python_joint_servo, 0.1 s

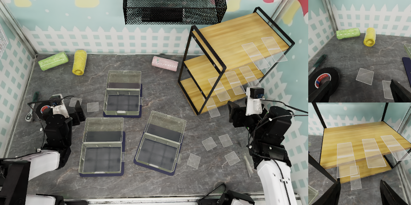R joints -18 59 38 -5 -21 -11, 342 -347 215, 91 10 -41, 11 -99 1, 62. L joints -6 88 21 49 -17 -4, 384 319 106, 93 21 -31, 22 -98 -2, 93. Camera -5 -3 863, 47 -5 -88, -2 -100 4
right.servo_j([-0.306, 1.036, 0.667, -0.091, -0.371, -0.186])
right.gripper.move(0.062)
left.servo_j([-0.101, 1.534, 0.364, 0.848, -0.291, -0.077])
left.gripper.move(0.093)

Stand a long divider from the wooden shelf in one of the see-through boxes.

right.servo_j([-0.340, 1.072, 0.673, -0.122, -0.537, -0.282])
right.gripper.move(0.061)
